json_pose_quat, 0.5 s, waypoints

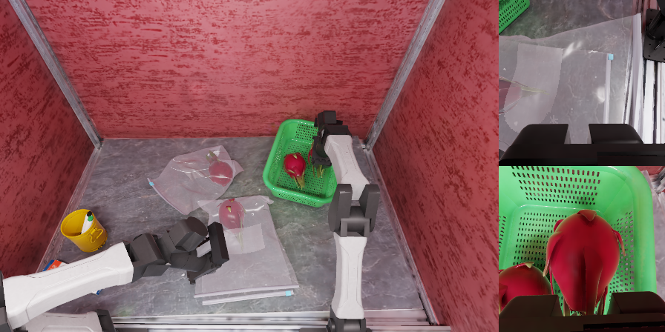R 539 -326 85, 46 -13 -88, -21 -98 3, 13. L 153 33 110, 16 -62 -77, -97 -24 -1, 0. Camera -119 -61 886, 64 -1 -77, 0 -100 1
{"right": {"position": [0.539, -0.326, 0.085], "rotation": [0.042, 0.964, -0.100, 0.241], "gripper": 0.013}, "left": {"position": [0.153, 0.033, 0.110], "rotation": [0.206, 0.741, -0.580, 0.269], "gripper": 0.000}}

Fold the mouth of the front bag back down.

{"right": {"position": [0.544, -0.327, 0.045], "rotation": [0.031, 0.964, -0.112, 0.237], "gripper": 0.000}, "left": {"position": [0.159, 0.041, 0.045], "rotation": [0.182, 0.758, -0.578, 0.241]}}
